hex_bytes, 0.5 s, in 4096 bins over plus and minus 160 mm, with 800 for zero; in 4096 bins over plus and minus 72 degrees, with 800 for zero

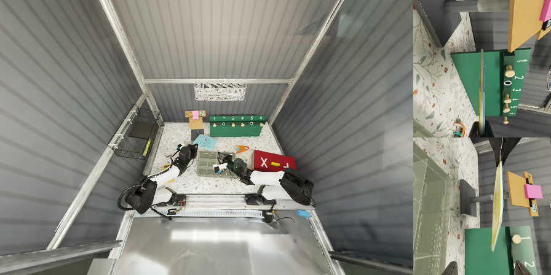R 76 740 403, -66 18 73, 3 -96 27, 46. L -89 728 491, 35 28 89, 13 -96 25, 4. Camera 897, -1 79 61, 100 2 0

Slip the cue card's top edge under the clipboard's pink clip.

80480A8057FD7FF8048517FB7FD8098028017F0FFF
